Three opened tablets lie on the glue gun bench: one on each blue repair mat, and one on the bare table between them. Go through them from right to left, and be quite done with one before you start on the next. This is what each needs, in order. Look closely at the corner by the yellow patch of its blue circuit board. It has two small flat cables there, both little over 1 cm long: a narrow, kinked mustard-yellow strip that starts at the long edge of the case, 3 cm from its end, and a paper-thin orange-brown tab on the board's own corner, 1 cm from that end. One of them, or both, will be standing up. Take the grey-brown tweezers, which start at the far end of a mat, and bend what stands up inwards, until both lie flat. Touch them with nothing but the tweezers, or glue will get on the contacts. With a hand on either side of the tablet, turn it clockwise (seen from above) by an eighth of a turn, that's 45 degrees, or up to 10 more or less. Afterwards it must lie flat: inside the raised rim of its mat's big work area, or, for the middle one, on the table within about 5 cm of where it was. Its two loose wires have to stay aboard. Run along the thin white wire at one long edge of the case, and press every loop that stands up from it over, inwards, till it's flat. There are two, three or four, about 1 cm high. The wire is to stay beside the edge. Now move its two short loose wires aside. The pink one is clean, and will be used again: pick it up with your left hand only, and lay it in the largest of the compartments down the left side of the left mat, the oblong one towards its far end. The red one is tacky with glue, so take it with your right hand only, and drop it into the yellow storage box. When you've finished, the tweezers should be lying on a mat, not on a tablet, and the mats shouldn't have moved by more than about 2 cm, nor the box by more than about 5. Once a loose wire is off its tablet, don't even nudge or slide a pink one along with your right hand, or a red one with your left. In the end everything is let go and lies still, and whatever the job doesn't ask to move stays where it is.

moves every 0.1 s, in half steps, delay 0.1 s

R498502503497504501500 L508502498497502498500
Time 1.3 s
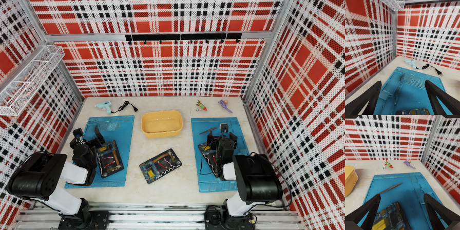C549 R560689383515526595599493486088 L389679381463505593593494537087

R496504507493510503500 L515506495494506499500
R490508517486524508489 L535510489483514497500
R487510529481538512489 L553512483477520495500
R488518535472552518483 L572518474466528493492
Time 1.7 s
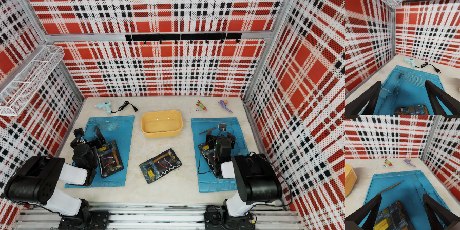C549 R557689386520531593598494481078 L393677380467509594594494533087

R496536530464566520488 L583534471454532495492
R502560520456572525483 L590546468443536498491
R504574509454574526489 L594546469439538500494
R506578501455574527484 L606546462432542500491
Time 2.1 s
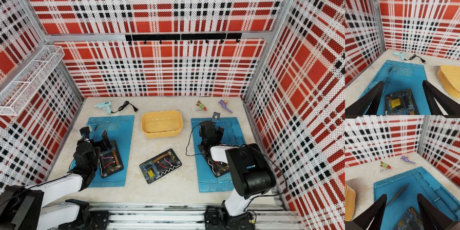C549 R552690396538546580589503455056 L407677376485525596599496516075

R505574496457574528489 L617546452426544502493
R499568494461574530483 L630544442419550506489
R495564492462576531488 L634542432414552513492
R494560487465572530485 L639544423412556521488
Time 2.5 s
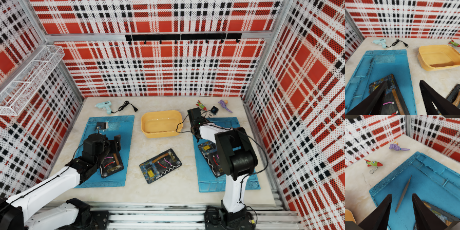C549 R549697404550565557569510428035 L429678371510554584599499489062

R495558478467568531490 L641546416409558529492
R498550466469552523491 L634546411414556534489
R503540462473542516500 L626538411417554536492
R506530459479526508500 L595536418430546534492
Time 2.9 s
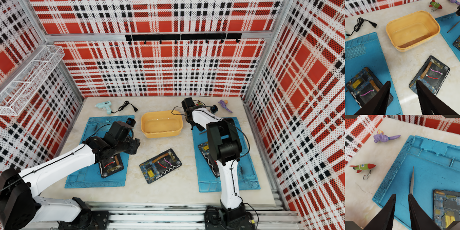C549 R545702407551577537545512412023 L456682363522584550591502458047

R508524465482516503500 L572534425439540530495
R509518470487510499500 L535530439456528525500
R509516477488506497500 L517522454470520519500
R508514484490504496500 L499510467481512512500
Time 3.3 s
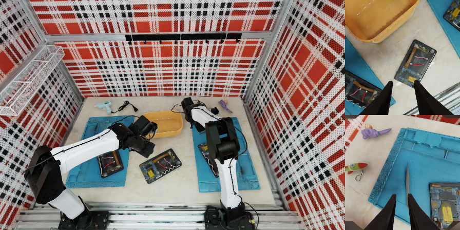C549 R545703404551580532540511409023 L467687356517595526583500444043

R508512486490502496500 L496500479489508507500
R506510490491502495500 L498496487492504505500
R506506494495502497500 L500496493495504504500
R505502496 L501496494
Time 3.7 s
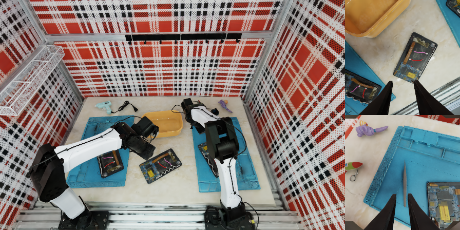C549 R546705403552581528539507408023 L467688354515596522582500443043

R504498498 L501496494
R503498499 L501498494
R504498500 L500500496
hold
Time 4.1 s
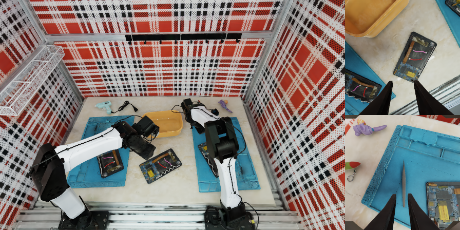C549 R546705402552581528539506408023 L467687354515597521581501441043

hold
hold
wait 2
R504504500
R508510502498500499500
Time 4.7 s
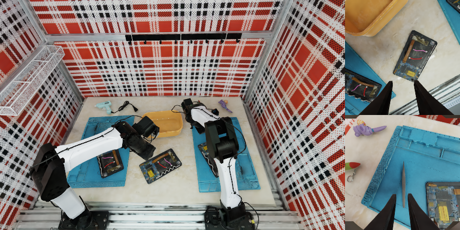C549 R546705402553580528539506408023 L467687353514597520581501441043

R514524504494500499500
R520538505491502499500
R519546507489500498500
R513544510490498501500
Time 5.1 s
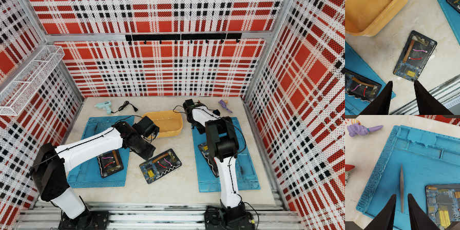C549 R549708402554581524537503407023 L467687353514597520581501441043

R503532511493496500500
R494524513494496501500
R491524511495496504500
R490526508493498503500
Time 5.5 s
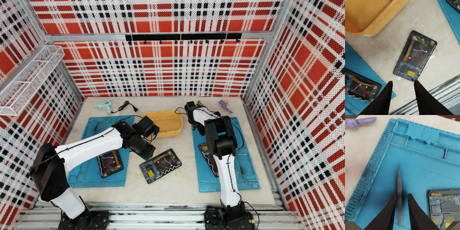C549 R551713403555581521536499407023 L467687353514597520581501441043

R492524505493498503488
R491518504495498504488
R494514499495498504488
R493514496495498504494
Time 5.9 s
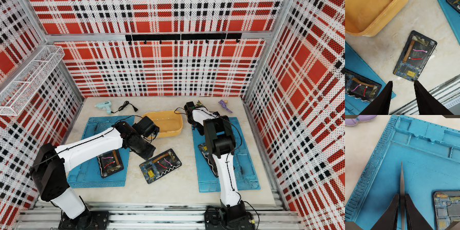C549 R551715404555581520537499407010 L467687353514597520581501441043

R493512496495498504491
R493512496495498504492
R493506496496498502493
R495500497
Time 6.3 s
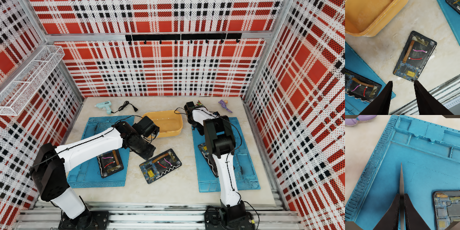C549 R551715404555581520537499407007 L467687354514597521581501441043

R495480497502498504493
R493458496507498504493
R494438494511496505493
R494416494516494505493
R491406488514472511493
R485410482511452516493
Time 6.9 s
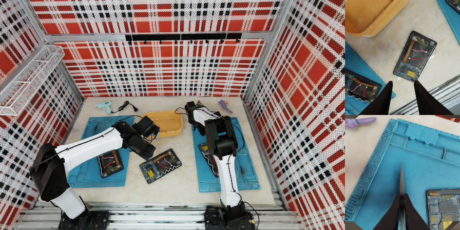C549 R551710401553581523539500408007 L467687354514597521581501441043

R480426467500428523493
R477438469493412526493
R471452471487402525493
R466460467485394524493
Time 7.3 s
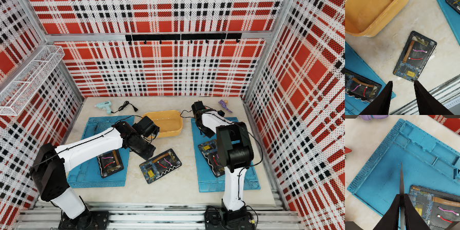C549 R552702392535588531568500426007 L467687354514597521581501441043

R459466463481390519493
R459468456478386517493
R459468451477386514493
R461472441475386510493
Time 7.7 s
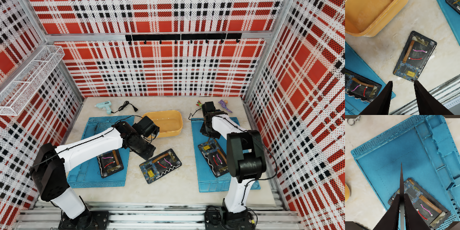C549 R549699386511595530595499468007 L467687354514597521581501441043

R465482431472386507493
R467488428472388504493
R471490440477406502493
R474488454485424502493
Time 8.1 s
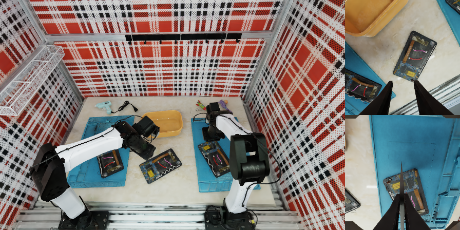C549 R547700377500599517599498512007 L467687354514597521581501441043

R481484474495452504493
R484482488501470506493
R486480496503484507493
R485480498505490508493
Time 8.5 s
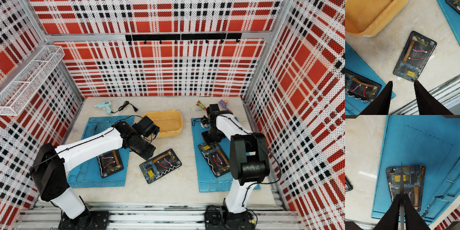C549 R546701373498599510593498536007 L467687354514597521581501441043

R486480501505494508493
R485480502506494509493
R489480503506496506493
R491482504506498506493
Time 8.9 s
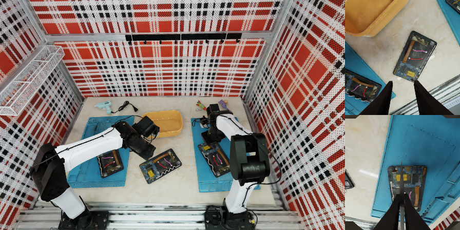C549 R545700373496599510593500538007 L467687354514597521581501441043

R496490502
R499498502
hold
hold
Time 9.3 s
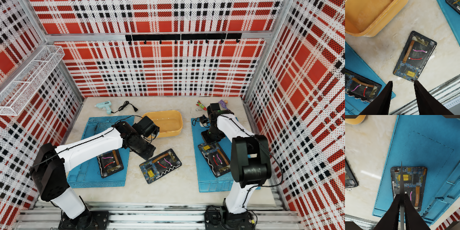C549 R544698373494599512592501539007 L467687354514597521581501441043

hold
R497504498
R493508496
R488516488
R485526482
R484530481
R488530485
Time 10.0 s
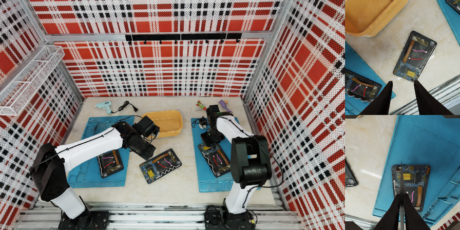C549 R543700371493599510592502539007 L467687354514597521581501441043

R493524493
R496520495
R496512500
R496506502
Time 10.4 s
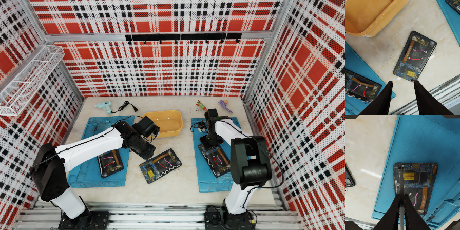C549 R543704369493599510592502539007 L467687354514597521581501441043

R496504502
R496504502
R497504501
R496504500
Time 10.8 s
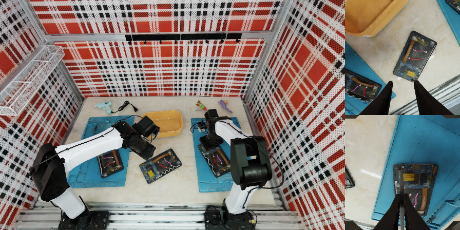C549 R542704369493599511592502539007 L467687354514597521581501441043

R498504499
hold
hold
hold
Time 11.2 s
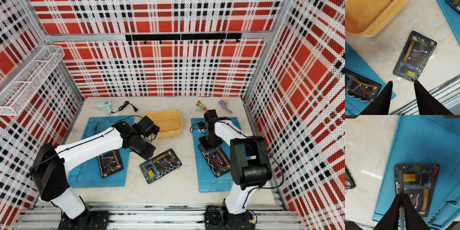C549 R542704369493599512592502538007 L467687354514597521581501441043

hold
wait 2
R502500497
R501502494
R504502490
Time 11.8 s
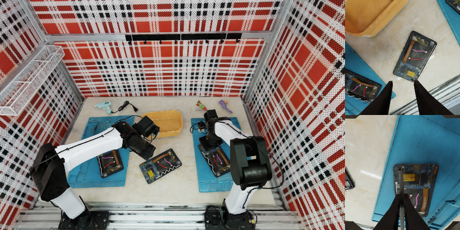C549 R542705369494599512592501538007 L467687354514597521581501441043

R504504486
R507504485
R507506485
R507508488
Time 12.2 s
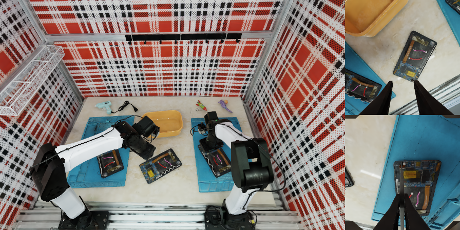C549 R543705366494599512592501538007 L467687354514597521581501441043

R508510491
R508510491
R508510491
R507508488
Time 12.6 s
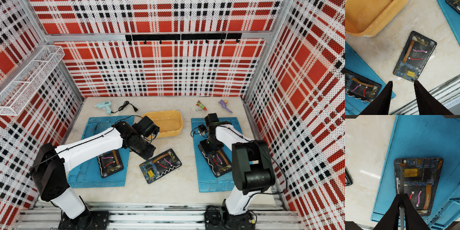C549 R543706365494599513592501538007 L467687354514597521581501441043

R508508486
R508506486
R509506485
R510496487498498499493
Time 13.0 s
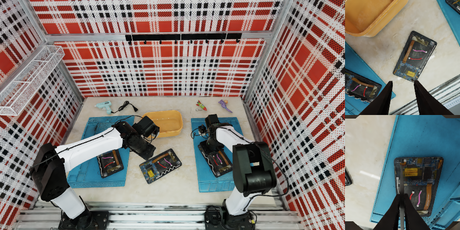C549 R543706365493599514592501538007 L467687354514597521581501441043

R508488491503498499493
R507474493507500500493
R506464494509500501493
R496466491
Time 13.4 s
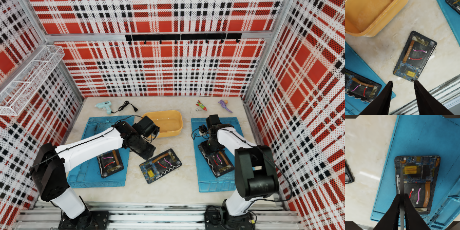C549 R543702364493598519592499538007 L467687354514597521581501441043

R487474487497500501493
R475492480487500499493
R463500477480500497493
R466508479485500498493
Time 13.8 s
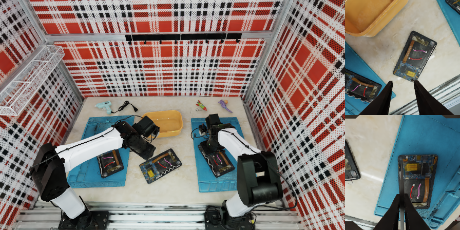C549 R540699361493598517592500539007 L467687354514597521581501441043

R477520481488502497493
R497530486489504498493
R508538491489504498493
R513538498492504498493
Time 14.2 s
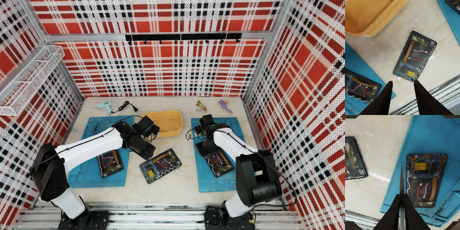C549 R537700359493599514592501540007 L467687354514597521581501441043

R512532503
R510524504
R509518505
R508516502
